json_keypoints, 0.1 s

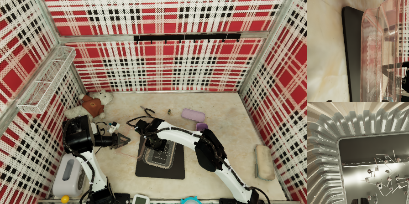R 262 87 44, 11 -6 -99, -30 -95 2, 4. L 295 261 49, 21 -90 -39, -8 -41 91, 48. Camera -148 64 899, 66 5 -75, 5 -100 -3
{"right": {"points": [248.6, 93.8, 163.2, 265.3, 98.2, 43.8, 258.0, 75.3, 44.4]}, "left": {"points": [269.5, 368.8, 95.4, 292.3, 247.3, 79.6, 298.1, 275.3, 18.0]}}

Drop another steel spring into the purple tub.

{"right": {"points": [253.7, 68.5, 230.1, 270.2, 76.0, 110.9, 266.7, 54.2, 111.1]}, "left": {"points": [269.4, 368.7, 95.4, 292.2, 247.2, 79.8, 297.9, 275.1, 18.2]}}
